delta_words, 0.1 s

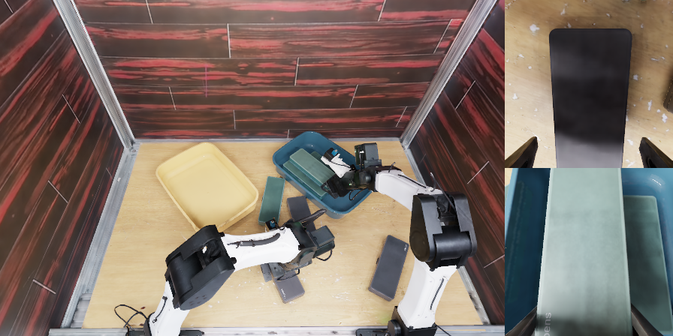R 266 817 599, -41 77 48, 76 0 65, 68. L 80 849 326, -12 96 24, 92 2 38, 91. Camera 896, 0 78 63, 100 0 0

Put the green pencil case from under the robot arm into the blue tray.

R left 1 down 24 away 1 tipaway 0 close 12 L right 2 down 15 tipright 1 open 1
